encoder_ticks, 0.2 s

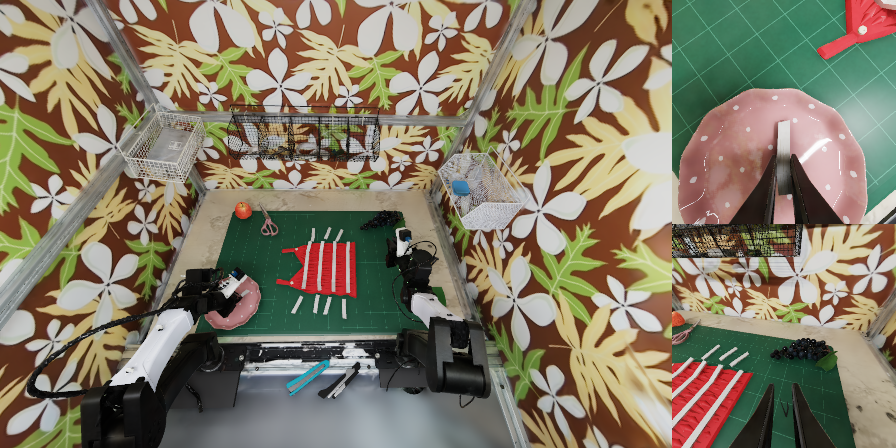R joints -7 66 15 39 -21 -5, 344 -283 156, 95 24 -21, 24 -97 0, 20. L joints 5 47 18 -35 19 37, 185 263 40, 41 -29 -86, -61 -79 -2, 12. Camera -119 -60 880, 60 -3 -80, -2 -100 2
1963,2801,2214,2496,1810,1997,20,2099,2588,2254,1644,2266,2468,12

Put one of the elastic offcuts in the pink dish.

1963,2801,2214,2496,1810,1997,19,2105,2564,2242,1640,2286,2471,0
